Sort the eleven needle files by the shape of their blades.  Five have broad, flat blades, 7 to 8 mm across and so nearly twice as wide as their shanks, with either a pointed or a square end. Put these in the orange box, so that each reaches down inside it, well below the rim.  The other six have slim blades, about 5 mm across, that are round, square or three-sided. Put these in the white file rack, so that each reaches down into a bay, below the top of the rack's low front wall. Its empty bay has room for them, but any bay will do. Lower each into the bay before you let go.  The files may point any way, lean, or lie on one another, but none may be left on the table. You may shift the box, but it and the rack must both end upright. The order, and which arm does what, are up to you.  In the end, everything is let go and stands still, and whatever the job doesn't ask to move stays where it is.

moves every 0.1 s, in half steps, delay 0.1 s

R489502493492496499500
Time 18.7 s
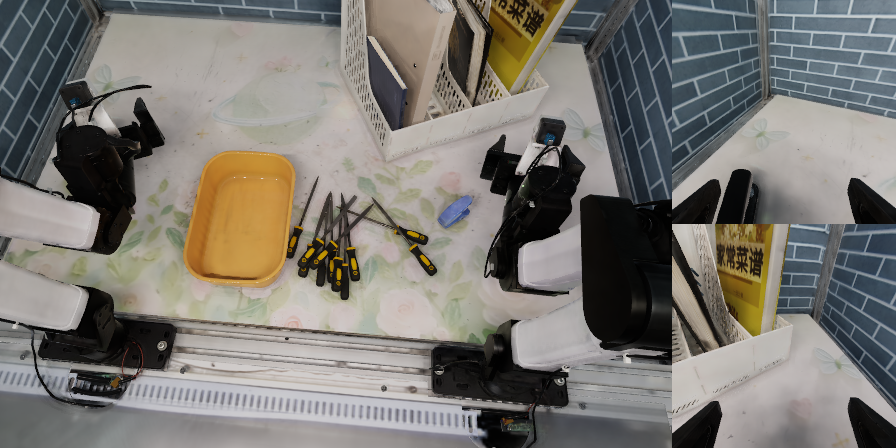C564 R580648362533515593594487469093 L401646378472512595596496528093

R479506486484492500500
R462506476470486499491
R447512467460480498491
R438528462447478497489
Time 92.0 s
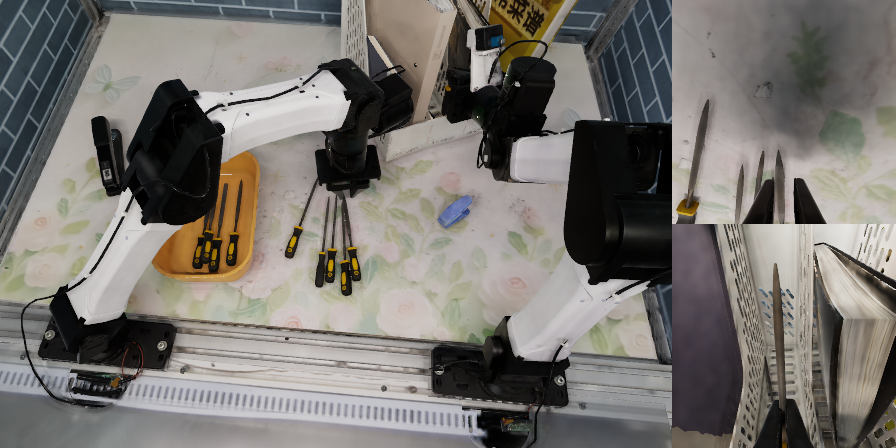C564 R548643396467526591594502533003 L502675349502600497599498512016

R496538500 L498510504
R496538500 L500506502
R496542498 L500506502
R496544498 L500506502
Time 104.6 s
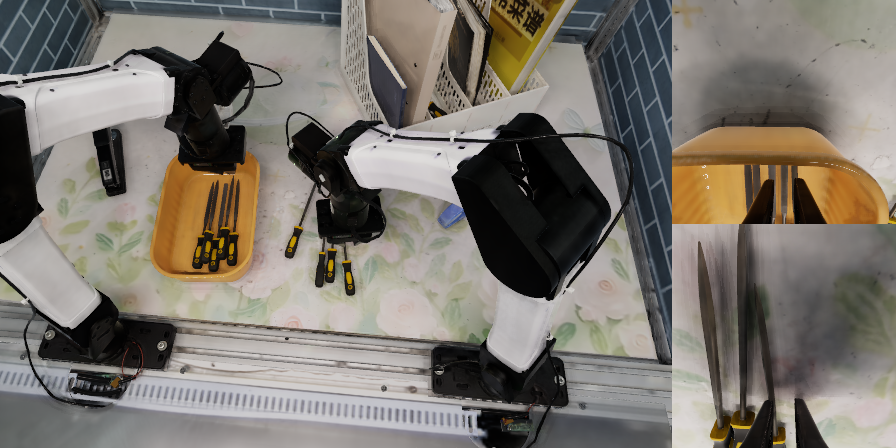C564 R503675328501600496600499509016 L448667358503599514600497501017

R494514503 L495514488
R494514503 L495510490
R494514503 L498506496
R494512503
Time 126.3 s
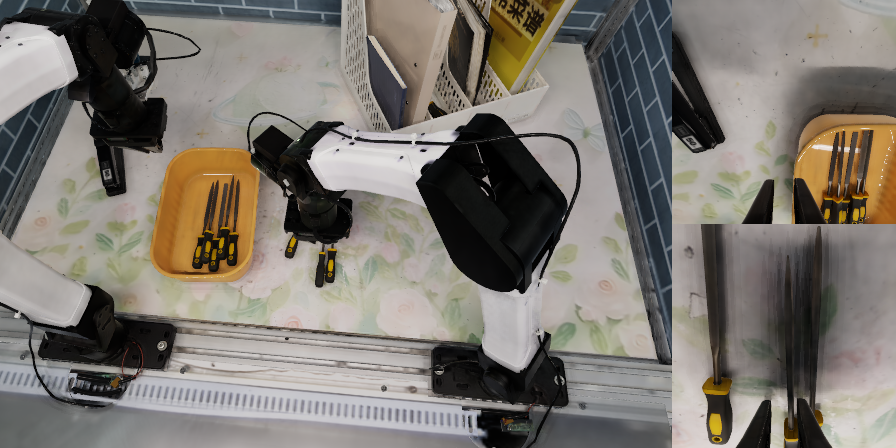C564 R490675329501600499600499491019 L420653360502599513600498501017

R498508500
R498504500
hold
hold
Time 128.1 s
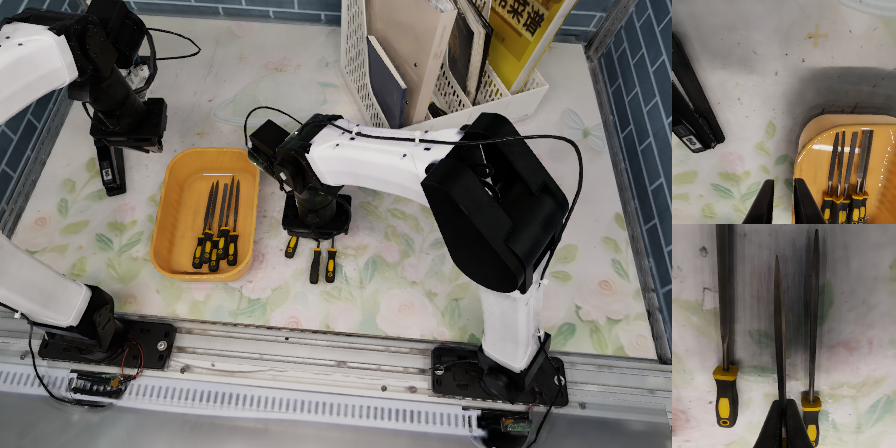C564 R491670329501600500600499491003 L420653360502599513600498501017

R552418543555490509497
R556424559561490510497
R559432573565490512497
R560434581567492512497
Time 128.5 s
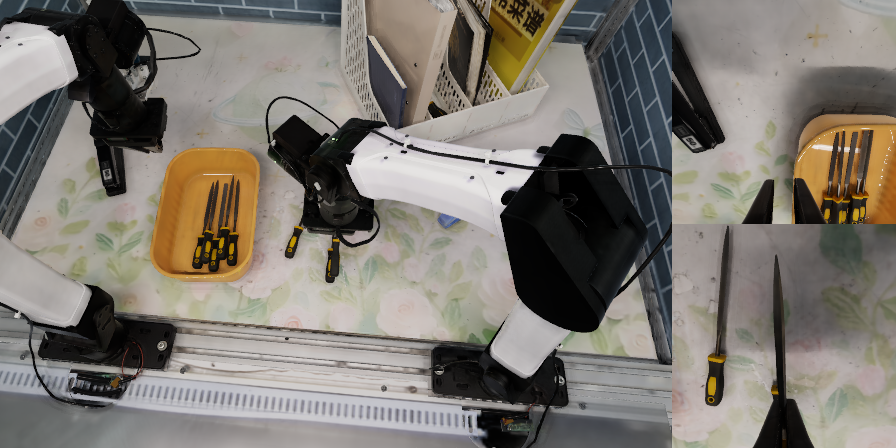C564 R501662332497598522600504496003 L420653360502599513600498501017

R558430583570492513497
R552426585572490513497
R552422585574490515497
R550418584574490515497
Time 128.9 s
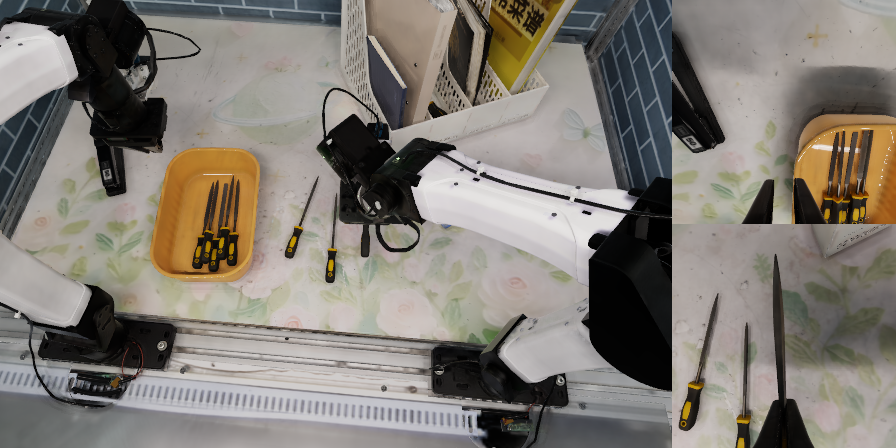C564 R513658340492589546600508501003 L420653360502599513600498501017

R548414584576490515497
R544410582576490515497
R542406582578490515497
R540400581578490515497
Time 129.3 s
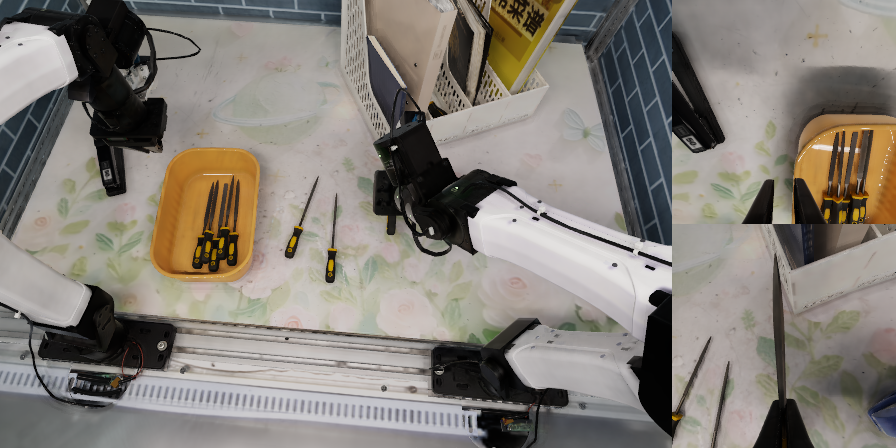C564 R524653347487573567599511506003 L420653360502599513600498501017

R536392581580488517497
R534386581580484517497
R532380583580482515497
R530372584582480512497
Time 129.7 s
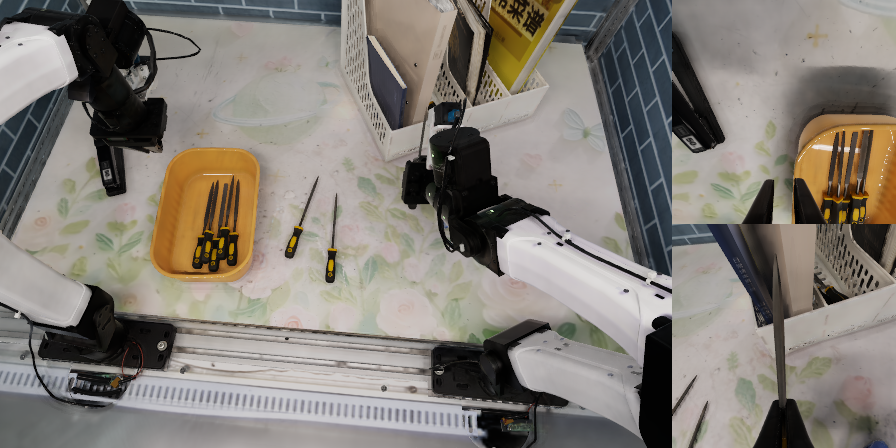C564 R534649357483554583598514511003 L420653360502599513600498501017

R510384563567482510497
R508390562561480506497
R510392563558480502497
R511404553550486501497
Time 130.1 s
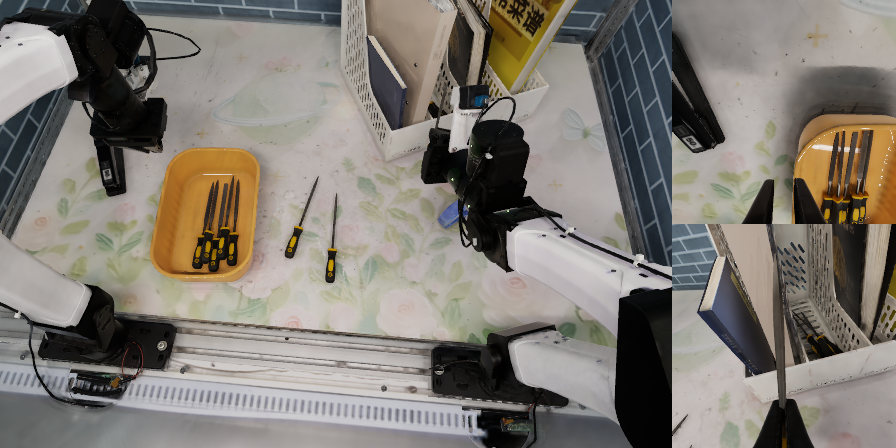C564 R539643366477536591597514519003 L420653360502599513600498501017

R512400559548486499497
R509382569550482499497
R516380587548482495497
R521386590544484494497
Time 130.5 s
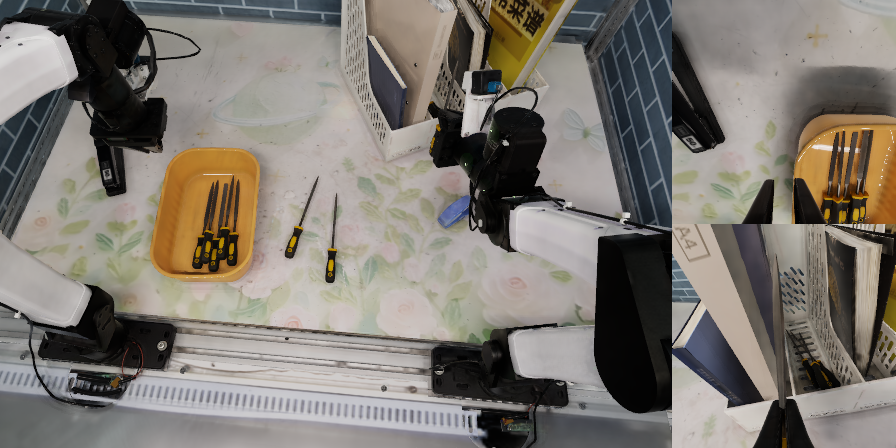C564 R544639376473527592596512524003 L420653360502599513600498501017

R512400587535482489497
R510414587527482487497
R509444575515486485497
R506476564500488484497
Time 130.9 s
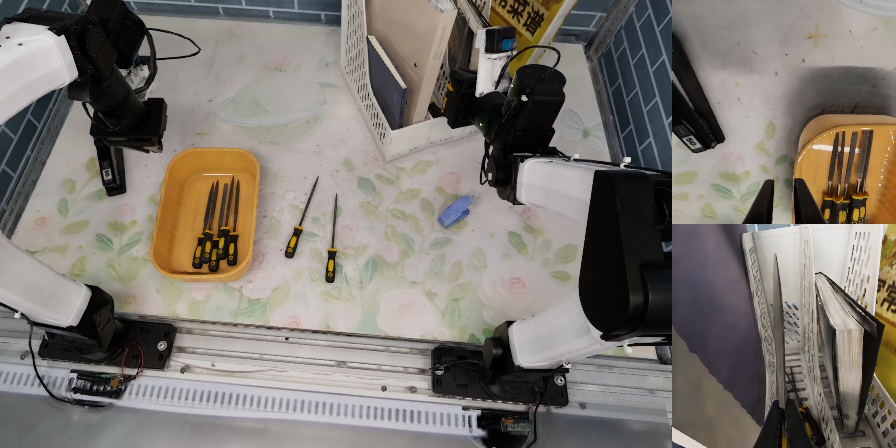C564 R547632390469521593595506531003 L420653360502599513600498501017

R500516538497492488497
R498540520497496492497
R499530508503498494497
R500518504510498495497
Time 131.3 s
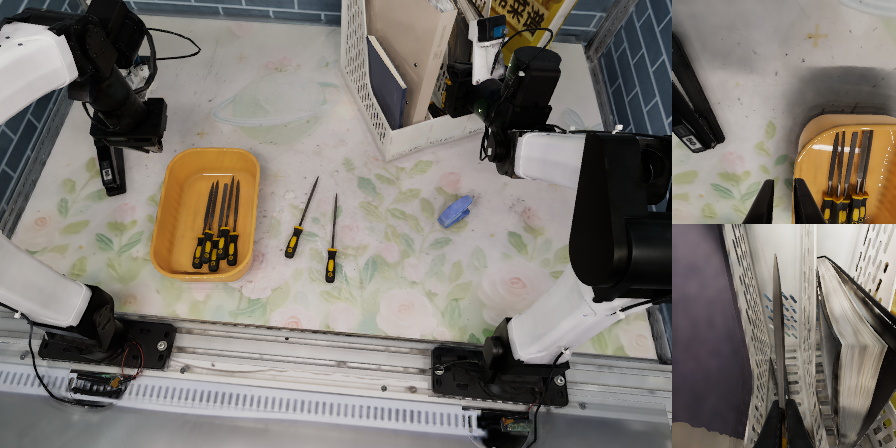C564 R547642394467532589594505533003 L420653360502599513600498501017

R501500508518498496497
R501494510522500498497
R499492510520498498497
R501482510522500498497
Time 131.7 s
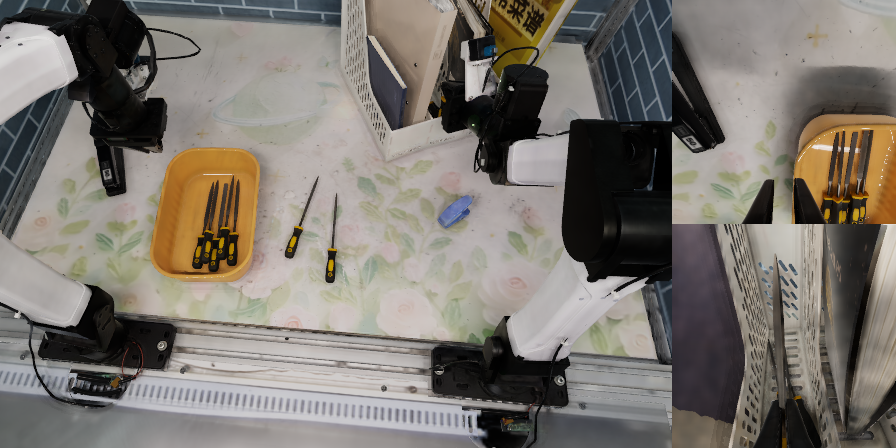C564 R547650394467534588594506533003 L420653360502599513600498501017

R501472512522500498497
R501470512522500498497
R501472512522500498497
R501474510520500498497
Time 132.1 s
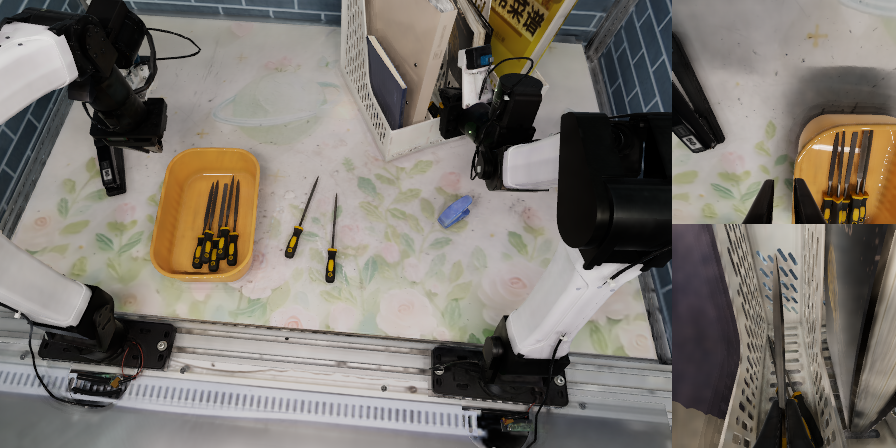C564 R547652394467532589594505533003 L420653360502599513600498501017

R501478508518500498497
R503482506516500498497
R502482504512500499520
R502484504510500499520
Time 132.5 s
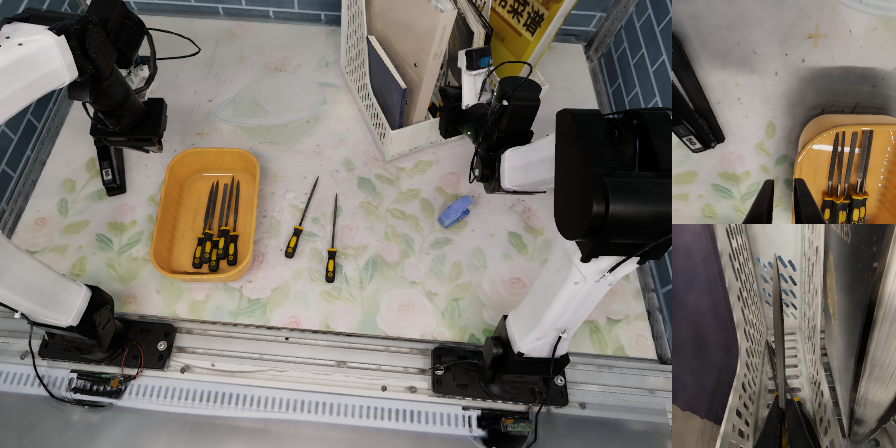C564 R547652395467528590594503534007 L420653360502599513600498501017

R502486502508500499515
R502486502508500499500
R502486502508500499500
R500486500508500499500
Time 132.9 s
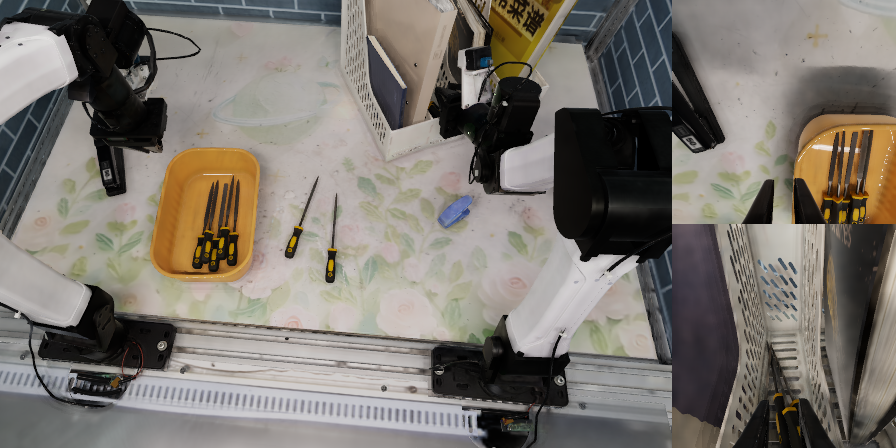C564 R547652395467528590594503534022 L420653360502599513600498501017

R500486500508500499500
R500486502506500499500
R500486504
R500488504
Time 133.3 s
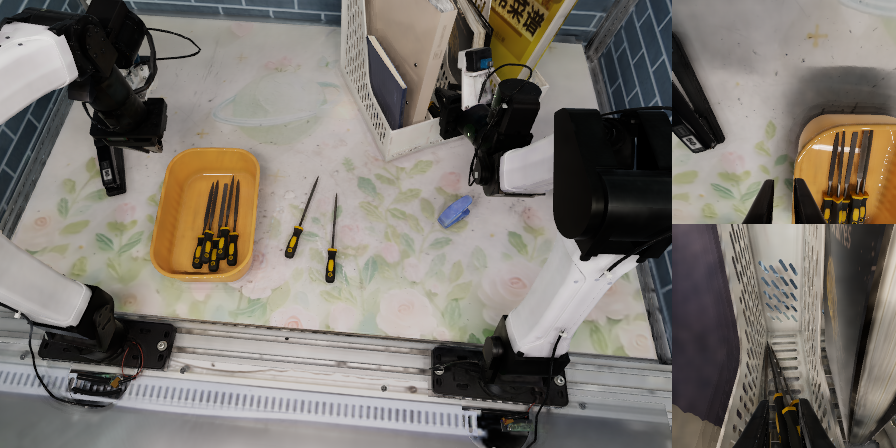C564 R547652395467527590594503534022 L420653360502599513600498501017

R500488504
R500488504
R500490502
R500492502
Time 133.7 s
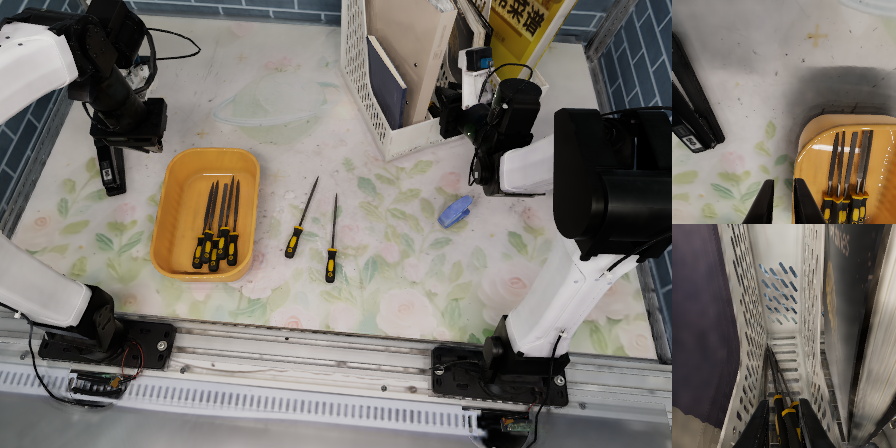C564 R547651395467526591594502534022 L420653360502599513600498501017

R500492502
R500492502
R500492502
R500494502
R500494502
R500494502
R502494502
R500494502
R500494502
R508488479
R516484458500500498500
R517484430488502497500
R514488412476504496500
R497508404462506498500
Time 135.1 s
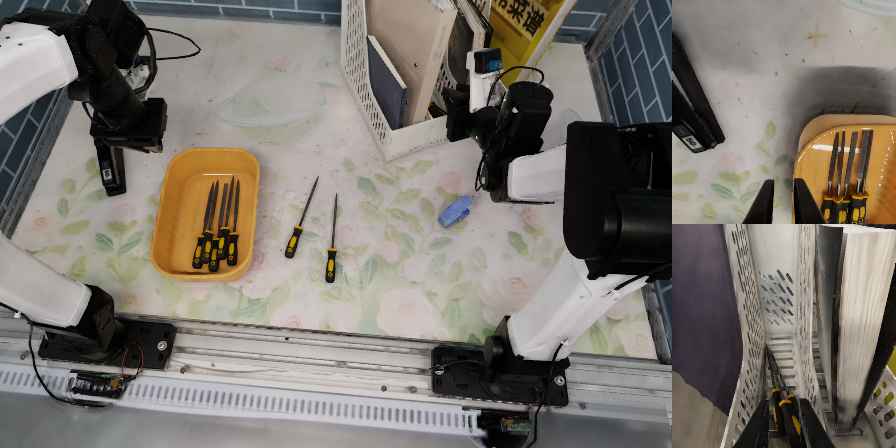C564 R549645388469526591595501532022 L420653360502599513600498501017

R488534399451508497500
R480566395442510498500
R470584392436510498500
R464588393435510496500
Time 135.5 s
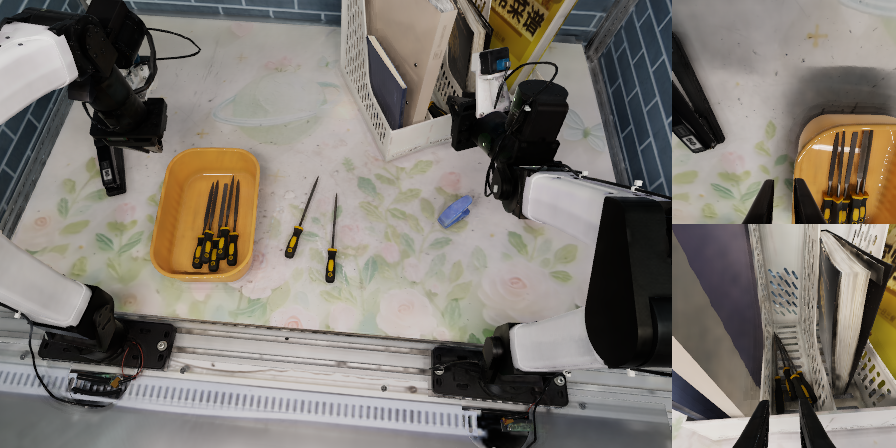C564 R546641376472539588595503530022 L420653360502599513600498501017

R464586395435514496500
R460582399435516496500
R461578403435518494500
R457568412437520492500
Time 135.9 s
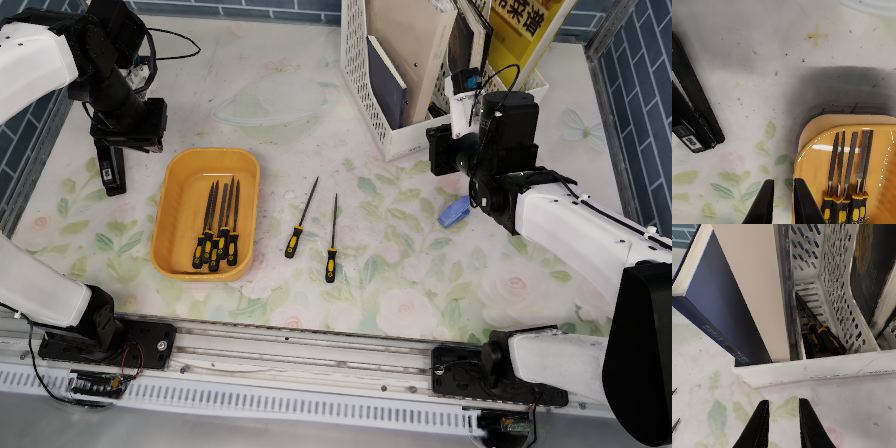C564 R536648363474560576596508527022 L420653360502599513600498501017

R456552420441522492500
R453542426443526489500
R455544428441526488500
R455552428438528484500
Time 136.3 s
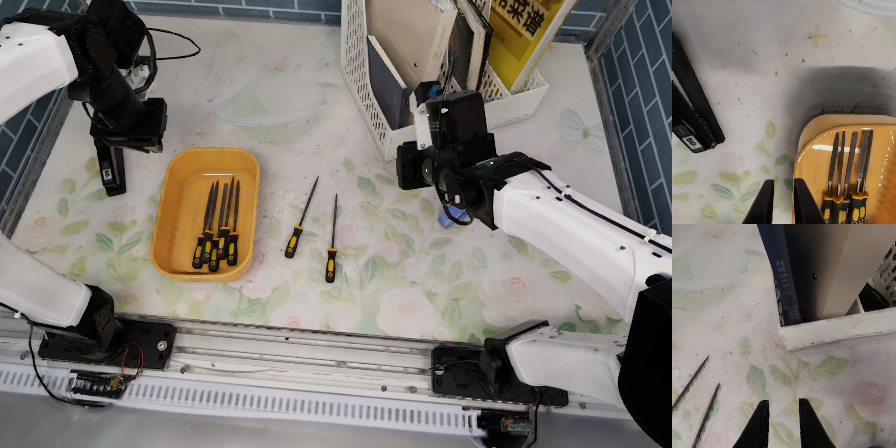C564 R523650355477575562597512521022 L420653360502599513600498501017

R457552426436528482500
R457548424438528480500
R459542424440526480500
R460540419442526479500
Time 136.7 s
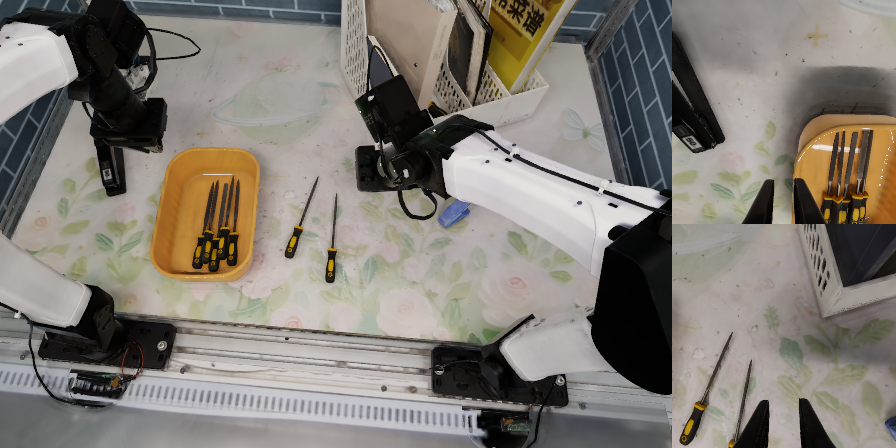C564 R510653349484589542599512511022 L420653360502599513600498501017

R462538417442524477500
R464538417442522477500
R470538420444520479500
R487536427450518481500
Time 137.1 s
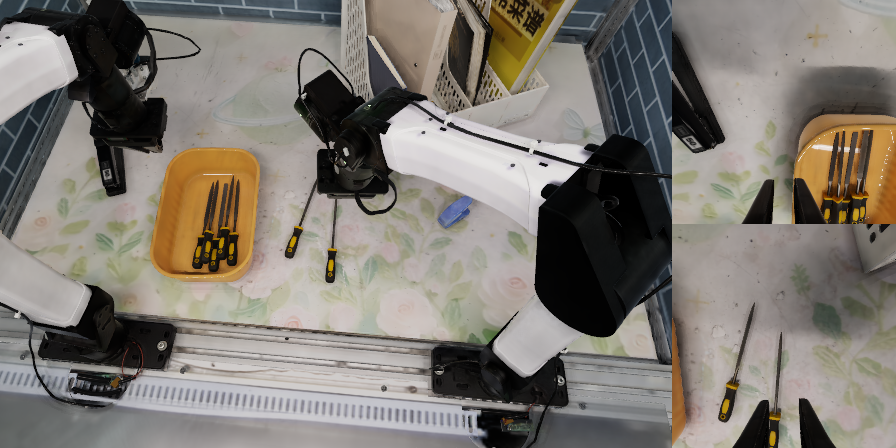C564 R498655342491597523600509502022 L420653360502599513600498501017

R500538432454516480500
R504540439458514482500
R507538447462510483500
R514540454470508485500
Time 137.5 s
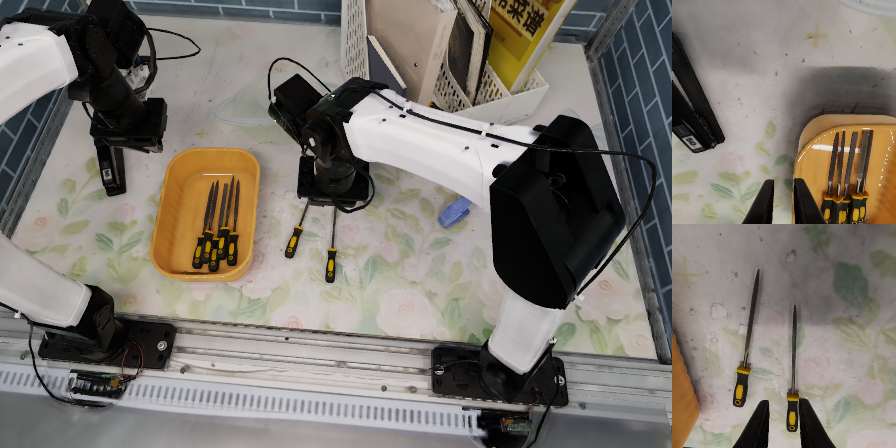C564 R494658338494599509600507495022 L420653360502599513600498501017

R518536460477504486500
R521536466483504486500
R521538468485502485500
R523544468484502483500
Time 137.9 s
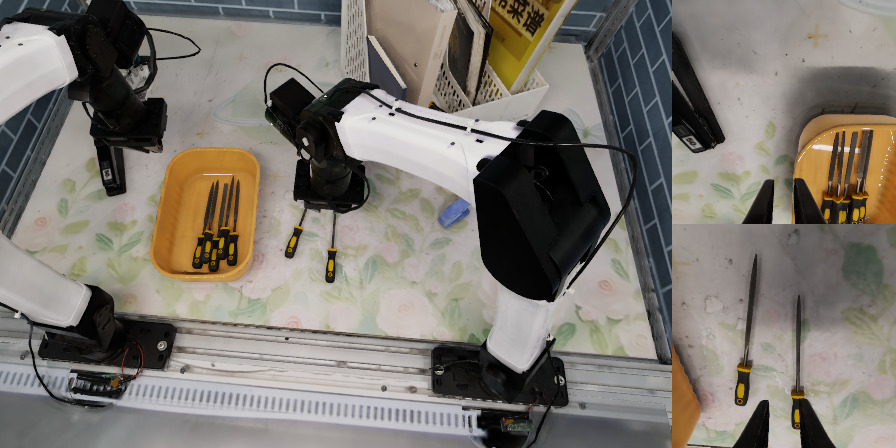C564 R493660337494600506600507494022 L420653360502599513600498501017

R525548467484502483500
R525546469485502485500
R525538469487502485500
R523532470487500485500
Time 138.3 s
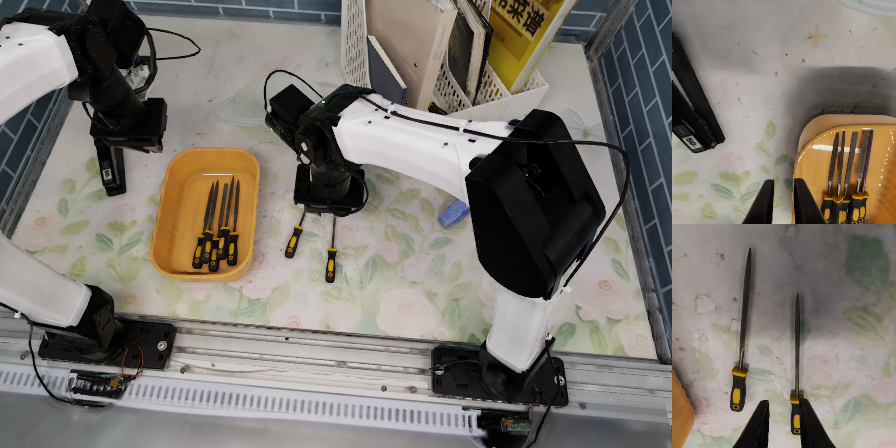C564 R493663336494600505600506494022 L420653360502599513600498501017

R523528472487500485500
R523528470487500485500
R523528470487500485500
R523526472487502487500
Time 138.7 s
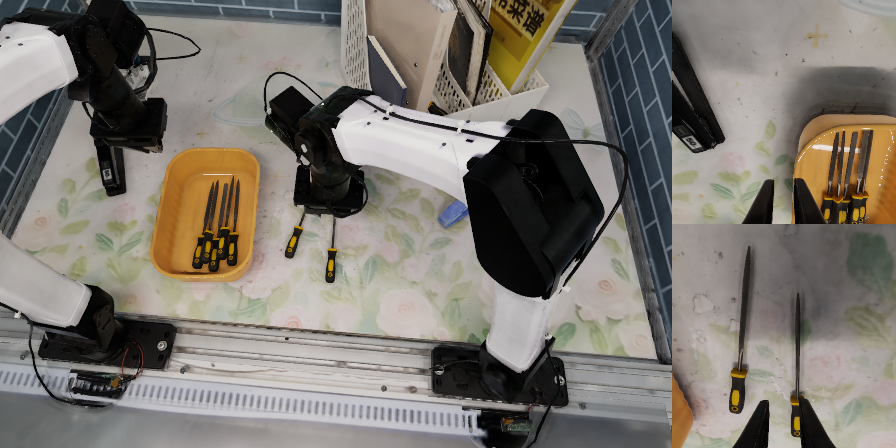C564 R494664336496600504600505494022 L420653360502599513600498501017

R520516480491502491500
R513506489493502495500
R506500495
hold
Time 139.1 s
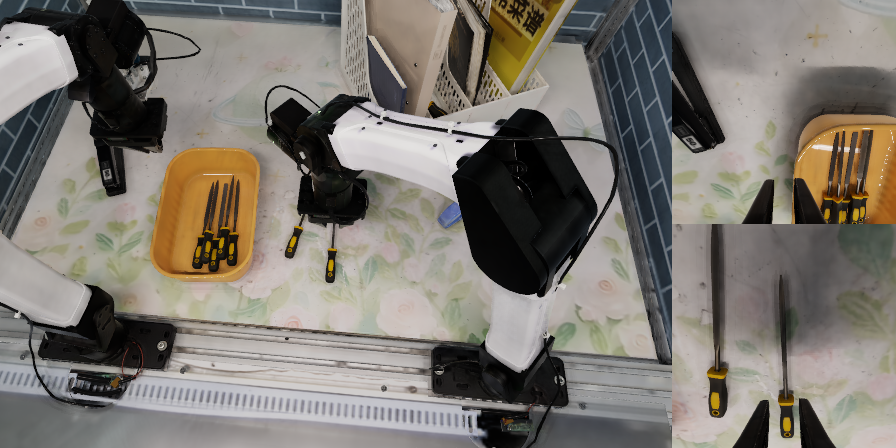C564 R496666333500600500600500493022 L420653360502599513600498501017

hold
R498498502
R498498504
R498498504
R498498504
R498498502
R496498502
R496498502
R498498502
R496506500498498500500
R494516499
R494526499
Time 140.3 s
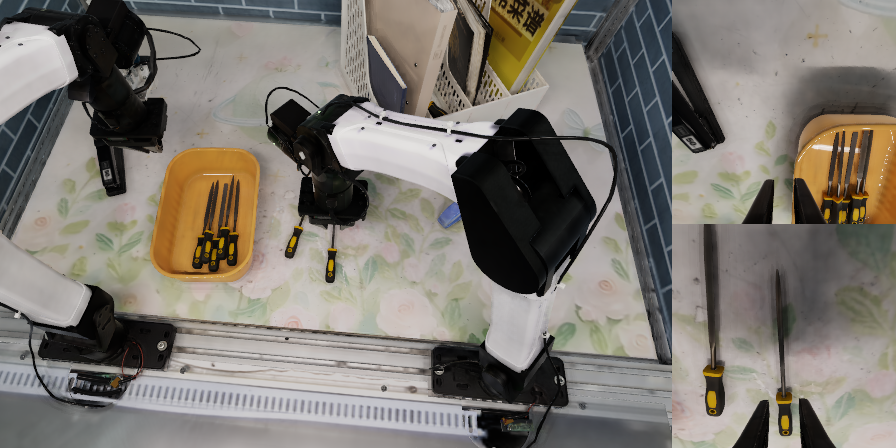C564 R496667332500600498600499493022 L420653360502599513600498501017

R496532498
R498532498
R502534496
R502530496
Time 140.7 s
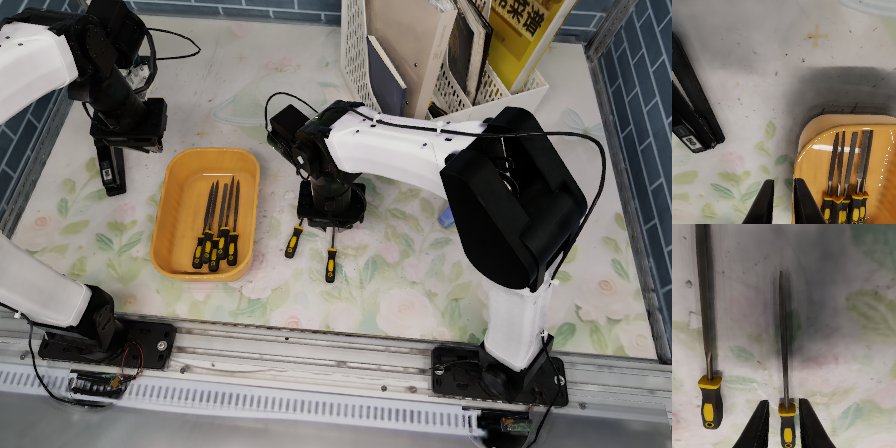C564 R495671333500600498600500493022 L420653360502599513600498501017

R500528498
R502526496
R502524496
R503522494
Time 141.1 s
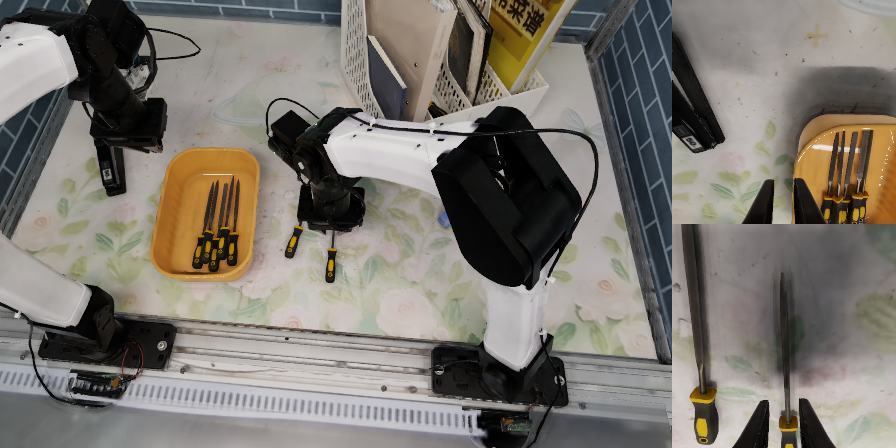C564 R495674333500600498600500493022 L420653360502599513600498501017

R502520496
R504520496
R503518494
R503516494
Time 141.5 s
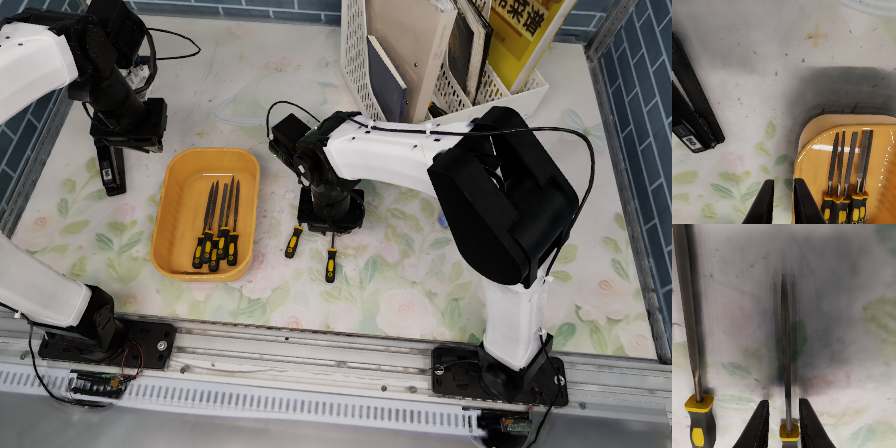C564 R495675333500600498600500493022 L420653360502599513600498501017

R503514494
R503512494
R505510493
R505510493
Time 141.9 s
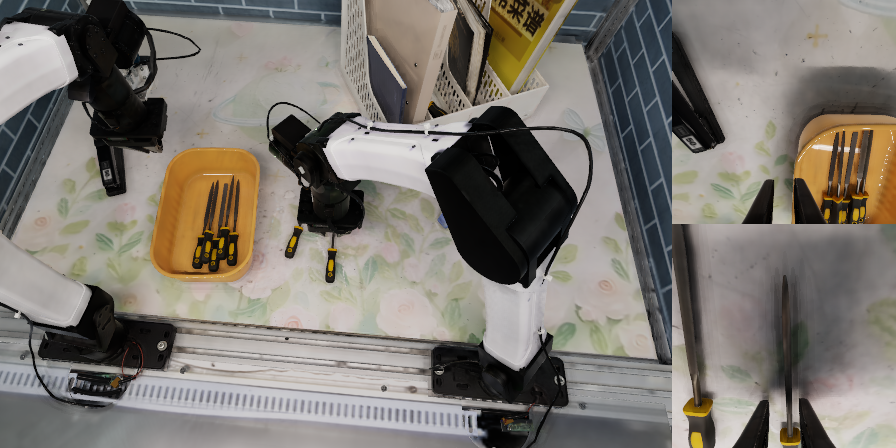C564 R495676333500600498600500493022 L420653360502599513600498501017

R505508493
R502506496
hold
hold
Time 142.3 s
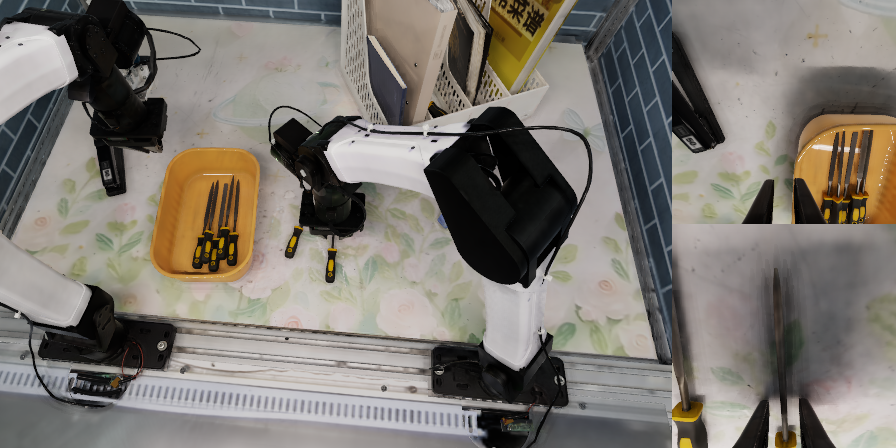C564 R496677332500600498600500493022 L420653360502599513600498501017

hold
hold
R500500498498498500477
R500500498498500500477
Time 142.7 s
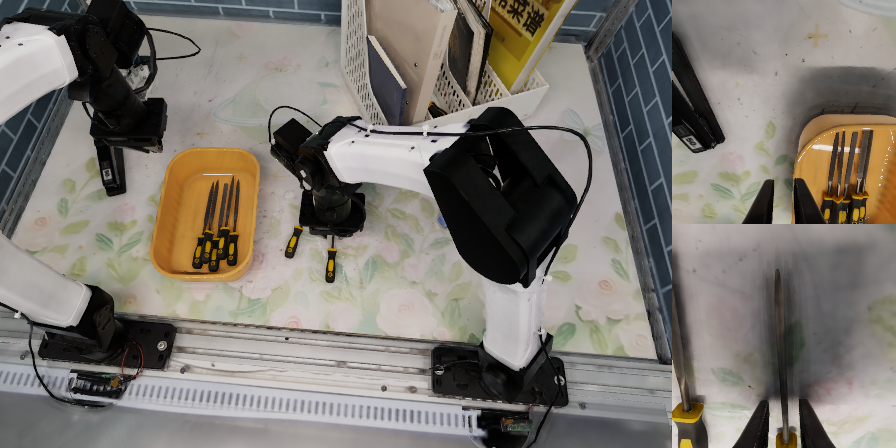C564 R496677332500600498600500493008 L420653360502599513600498501017

R500500498498500500492
hold
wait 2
R502470502
R502438502
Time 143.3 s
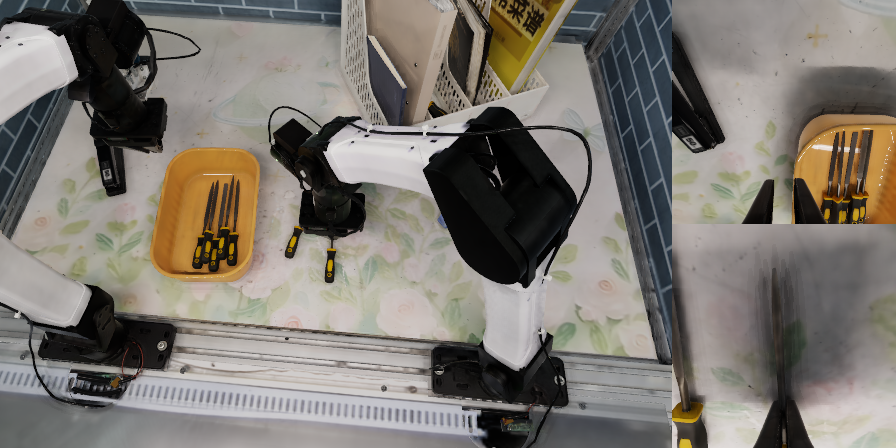C564 R496677332500600497600500493003 L420653360502599513600498501017

R502424504506498501497
R501418508514498503497
R513418515529494505497
R520414524543492508497
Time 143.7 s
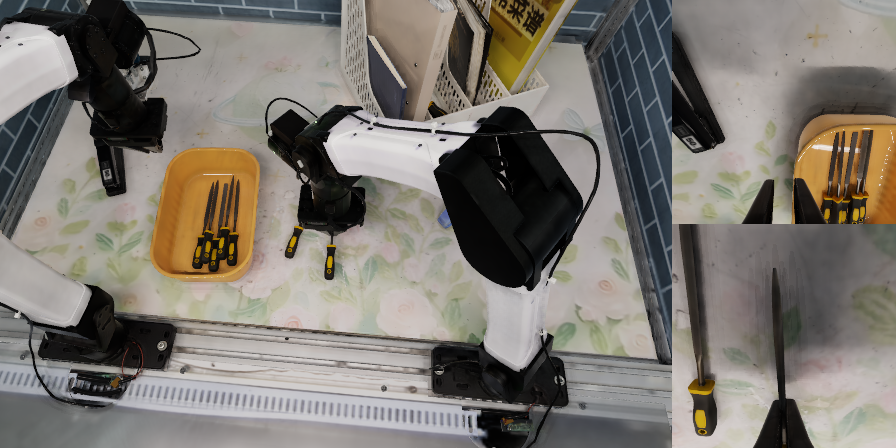C564 R496670332500600499600500494003 L420653360502599513600498501017

R534420537555490509497
R541430548559492510497
R544436562563492512497
R543438572565492512497
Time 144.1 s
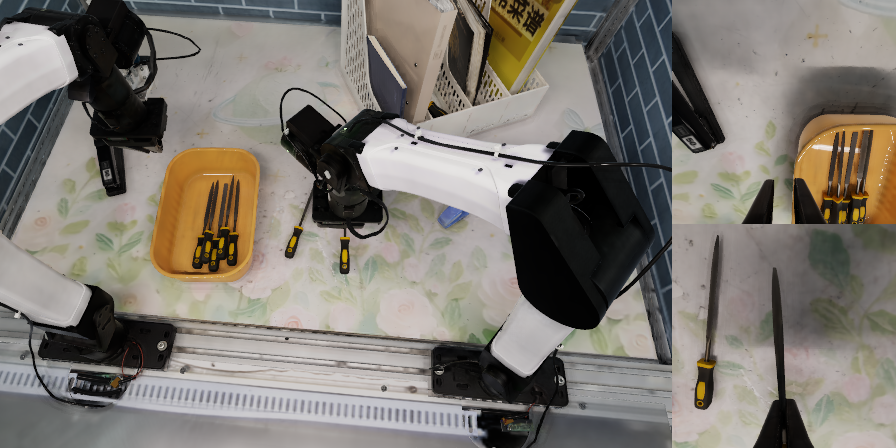C564 R503662333497598519600503500003 L420653360502599513600498501017

R546434580570494513497
R546428586572494515497
R546424586572494515497
R545420588572494515497
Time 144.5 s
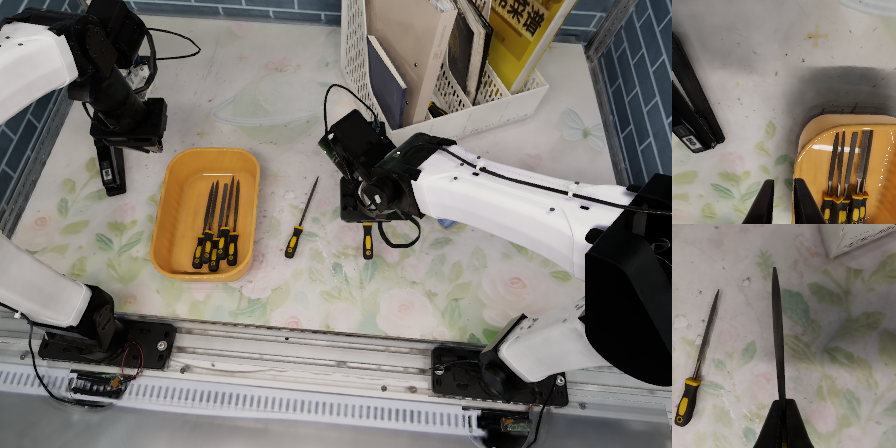C564 R512657340492590543600507505003 L420653360502599513600498501017

R542414586574492515497
R542410584574492517497
R542404582576492517497
R540398583576492517497
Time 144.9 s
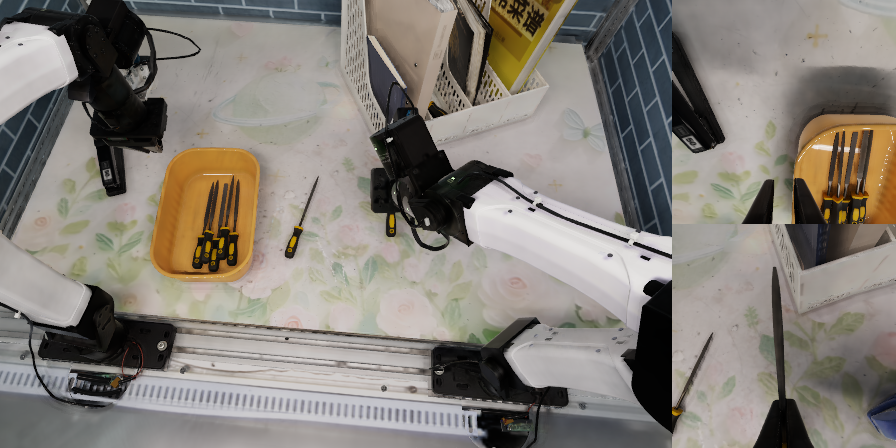C564 R523653348487575565599509510003 L420653360502599513600498501017

R536392581578488517497
R536386579578486519497
R533380577578486517497
R531372577580484517497
